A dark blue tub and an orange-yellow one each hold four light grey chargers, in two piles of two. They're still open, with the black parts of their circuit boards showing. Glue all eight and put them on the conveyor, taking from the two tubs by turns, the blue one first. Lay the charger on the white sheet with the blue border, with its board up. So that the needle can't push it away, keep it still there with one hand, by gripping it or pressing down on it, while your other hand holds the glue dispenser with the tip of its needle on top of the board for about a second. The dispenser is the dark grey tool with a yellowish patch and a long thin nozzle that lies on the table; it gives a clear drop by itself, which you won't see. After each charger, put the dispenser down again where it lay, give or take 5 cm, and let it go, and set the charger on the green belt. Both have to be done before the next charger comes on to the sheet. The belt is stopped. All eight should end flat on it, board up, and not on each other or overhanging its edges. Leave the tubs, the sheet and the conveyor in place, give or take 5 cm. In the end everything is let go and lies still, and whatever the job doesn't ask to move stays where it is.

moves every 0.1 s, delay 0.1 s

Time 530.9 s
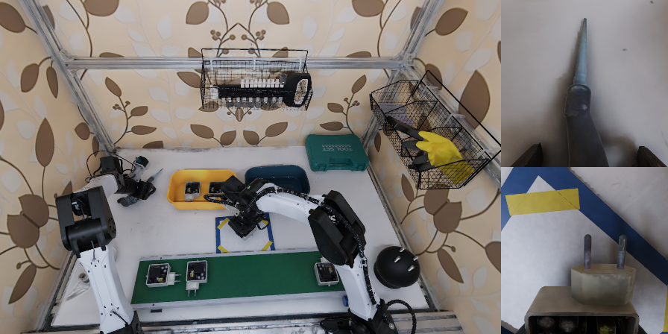C549 R493712367488598513572500569059 L396715413526578557592498461069

R499497500
R499497500
R499497500
R499497500
R499497500
R499497500
R500498500
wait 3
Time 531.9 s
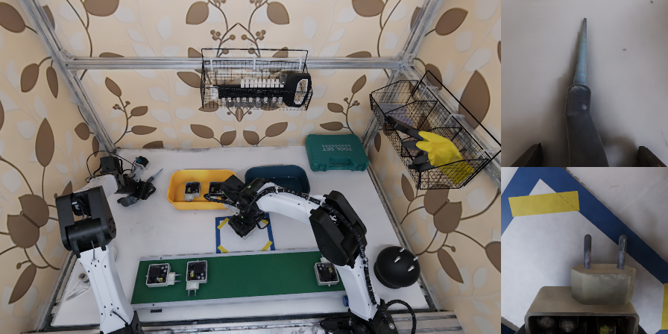C549 R493712367487598513572500569059 L396715413526578557592498461069

hold
R498507502501500501490
R495515504502500502490
R497522503
R499526501500500500490
R501525499
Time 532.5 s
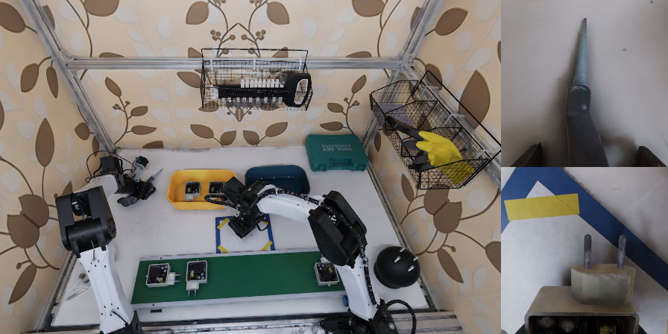C549 R493715367486598515572500569059 L396715413526578557592498461069

R501524498498500498490
R501518498498500498490 L500500500500500500460
R501512499498500498490 L500500500500500500460
R501512499497500498490 L500500500500500500460
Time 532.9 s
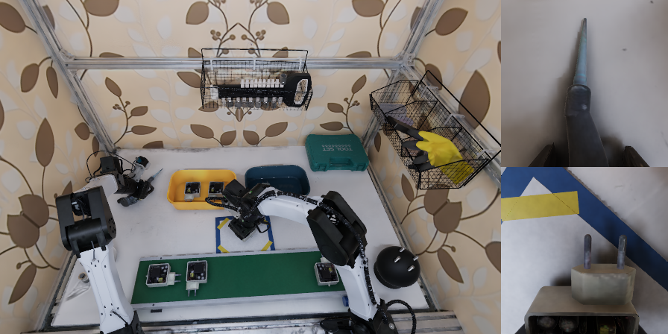C549 R493716367485598516572500569059 L396715413526578557592498461039

R502512499497500498490 L500500500500500500462
R501512499497500498490 L500500500499500500463
R501512498497500498490 L500500500499500500463
R501512498497500498490 L500491498
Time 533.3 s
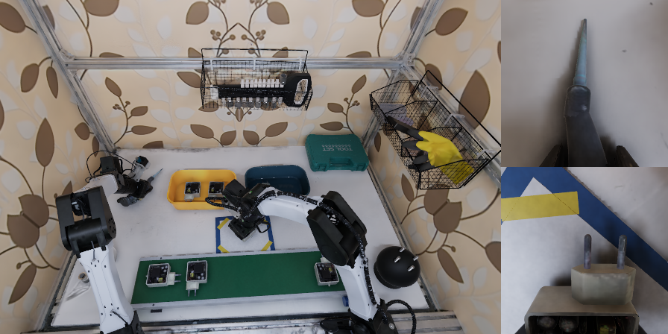C549 R493716367485598516572500569059 L396715413526578557592498461039

R501512499498500498490 L501482496498500499490
R501512499498500498490 L501457497498501500490
R501510499 L501431499500502500490
R500505500 L510410493507512505490
R500505500 L518394487515522510490
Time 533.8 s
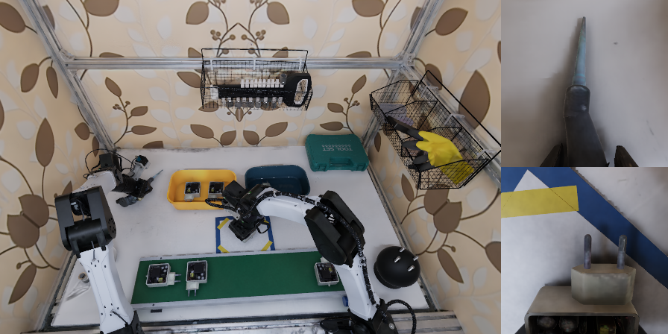C549 R493718367486598514572500569059 L397708409528582550590495457038

R500505500 L534405467520533514490
R500505500 L548420452523541515490
R500504500 L559446439521547515490
R500504500 L561461439521549514490
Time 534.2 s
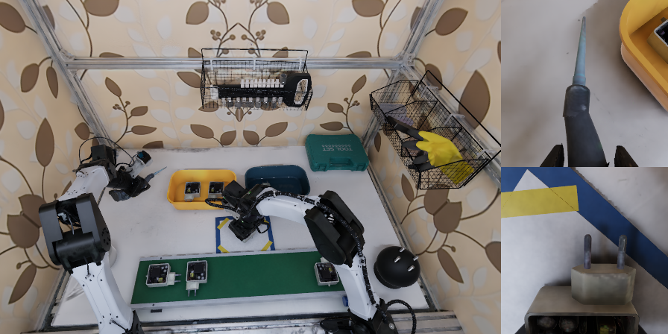C549 R493718367487598514572500569059 L408693395533581548573510433038

R500504500 L558466445523549515490
R500504500 L555464448526548515490
R500504500 L559464458528542513490
R500504500 L563468466528537510490
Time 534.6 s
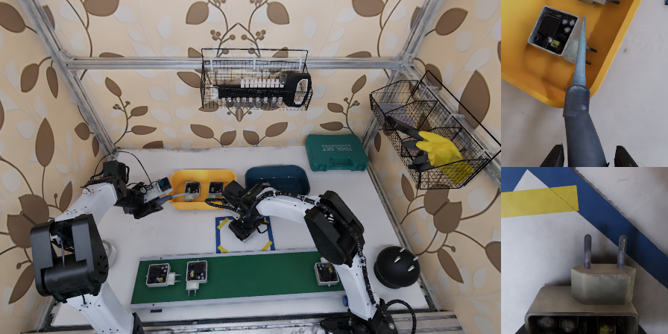C549 R493718367487598514572500569059 L425692375542582539534525409038

R500504500 L571485476523528505490
R500504500 L574501482517521502490
R500504500 L570508490512513500490
R500504500 L563506497510508499490
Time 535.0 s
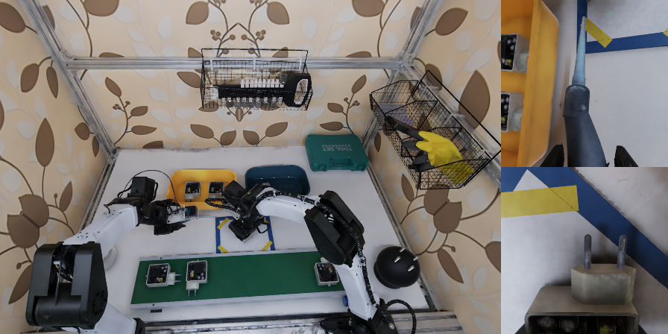C549 R493718367487598514572500569059 L450698362549582530504532405038

R500504500 L547494508511503497490
R500504500 L535490513510501497490
R500504500 L521487514509499496490
R500504500 L511486513508498496490
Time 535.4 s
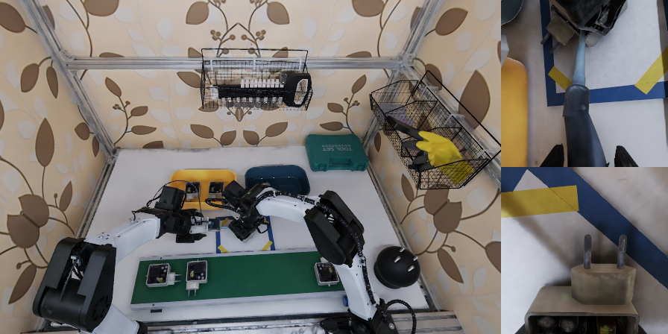C549 R493718367487598514572500570059 L462702360550582529499534406038

R500504500 L506484513508498496490
R500504500 L505483513507499497490
R500504500 L505482513507499497490
R500504500 L505483512507500497490
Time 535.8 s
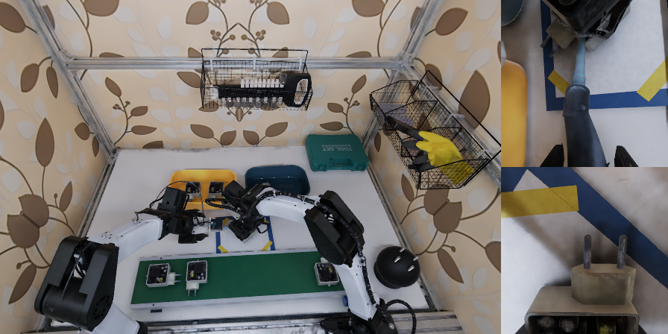C549 R493718367487598514572500570059 L463702361550581530501535406038

R500504500 L505483512507500497490
R500504500 L504484510507500497490
R500504500 L504485508505500498490
R500504500 L503487506504500498490
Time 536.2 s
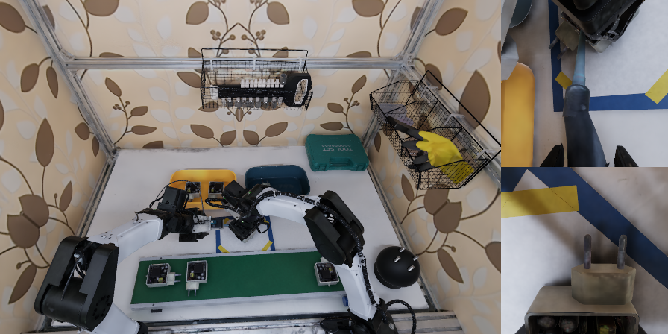C549 R493718367487598514572500570059 L463701362550580533502538407038

R500504500 L502489504503501499490
R500504500 L502494501
R500504500
R500504500 L501501498
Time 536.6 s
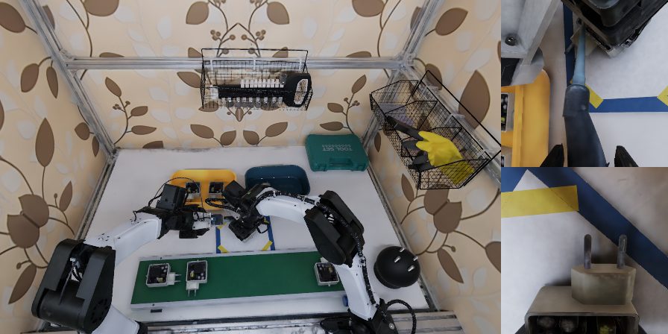C549 R493718367487598514572500570059 L463698364551578536502541409038

R500504500 L500502498
R500504500 L500502498
R500504500 L500502498
R500504500 L500502498
R500504500 L500501498
R500504500
R500504500
R500504500
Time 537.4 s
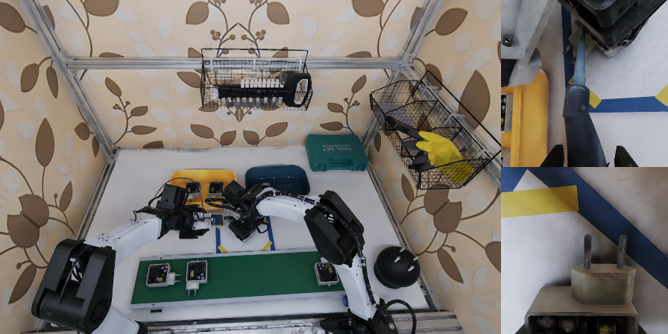C549 R493718367487598514572500570059 L463698364551579535501540408038

R500504500
R500504500
R500504500 L508502498
R500504500 L515504496
R500504500 L513511495497499501490
R500504500 L506518497495498502490
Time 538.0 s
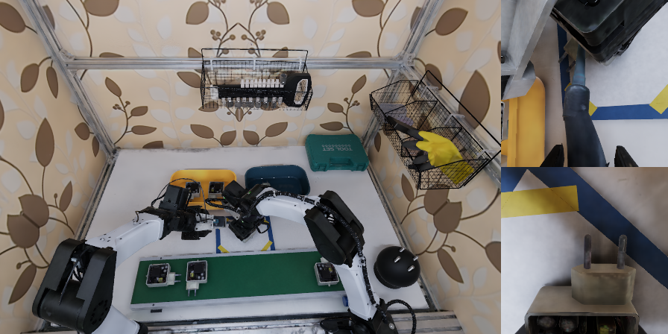C549 R493718367487598514572500570059 L468698362553578533498540408038

R500504500 L497525500493496503490
R500504500 L495531498492496504490
R500504500 L495524500494496503490
R500504500 L495516501496497502490
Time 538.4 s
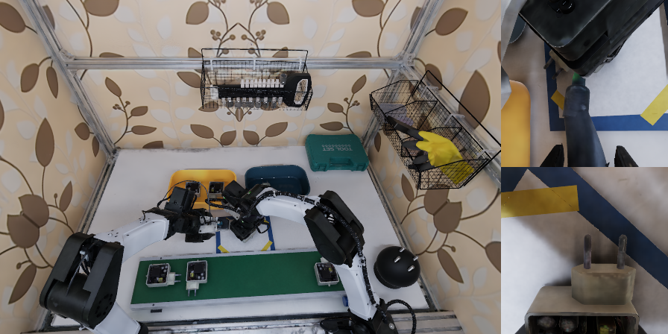C549 R493718367487598514572500570059 L468703361552581529499534406038

R500504500 L495511501498497502490
R500504500 L496510501498497502490
R500504500 L496510501498497502490
R500504500 L496510501498497502490
R500504500 L496509501499497502490
R500504500 L496507501
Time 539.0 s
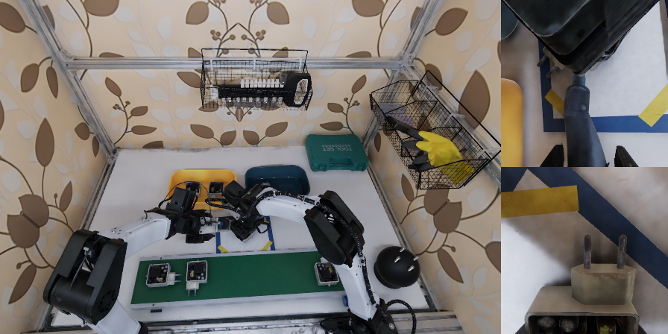C549 R493718367487598514572500570059 L468704361551581528500533406038

R500504500 L497505500
R500504500 L497505498
R500504500 L498505497
R500504500 L499504497
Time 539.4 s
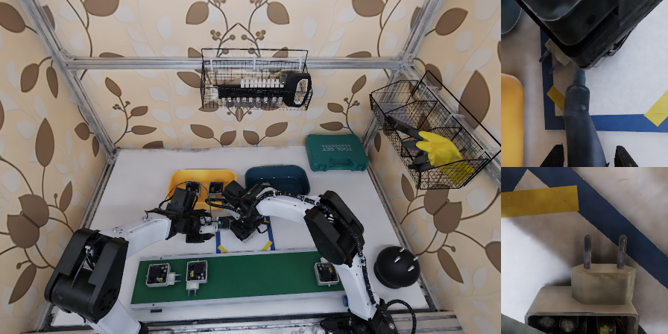C549 R493718367487598514572500570059 L468705362550581530501534406038

R500504500 L499504497
R500504500 L498503497
R500504500 L498503497
R500504500 L498503497
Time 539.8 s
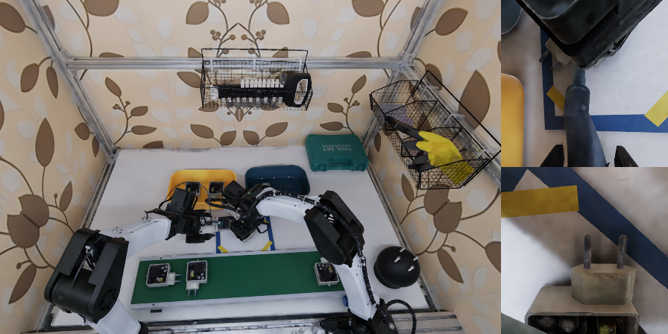C549 R493718367487598514572500570059 L467705362550581530501534406038

R500504500 L499503497
R500504500 L498502497
R500504500 L499502497
R500504500 L499502497
R500504500 L499502497
R500504500 L498502498
R500504500 L498502497
R500504500 L499502497
R500504500 L499506496497500501490
R500504500 L498510496496500502490
R500504500 L498509496496500502490
R500504500 L498509496496500502490
R500504500 L498508497497500501490
R500504500 L498507497497501501490
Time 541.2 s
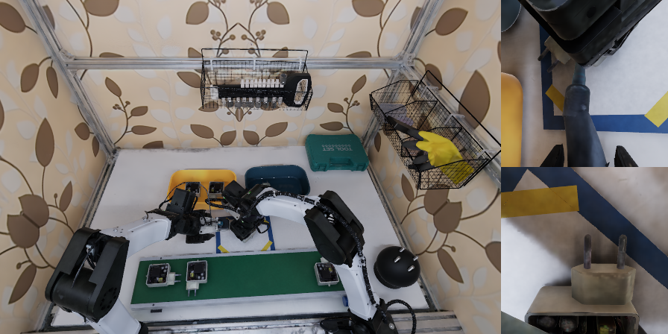C549 R493718367487598514572500570059 L467705362550581530502534406038

R500504500 L499507497497501501490
R500504500 L499506497498501502490
R500504500 L499504496
R500504500 L499503496
